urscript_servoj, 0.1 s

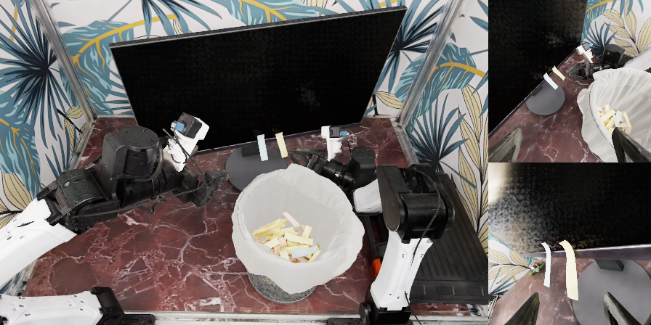R joints 2 107 41 66 -53 33, 421 -148 164, 56 83 -1, 68 -46 -57, 63. L joints -52 56 71 -37 -6 -2, 219 65 360, 65 -65 -40, -71 -71 0, 92. Camera -208 -12 867, 65 1 -76, 1 -100 0
servoj([0.0433, 1.8706, 0.7189, 1.1438, -0.9261, 0.5782]) # right
rq_move(81) # right
servoj([-0.9007, 0.9837, 1.2327, -0.6501, -0.1064, -0.0354]) # left
rq_move(2) # left

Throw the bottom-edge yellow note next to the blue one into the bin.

servoj([0.0433, 1.8706, 0.7188, 1.1454, -0.9261, 0.5782]) # right
rq_move(78) # right
rq_move(1) # left
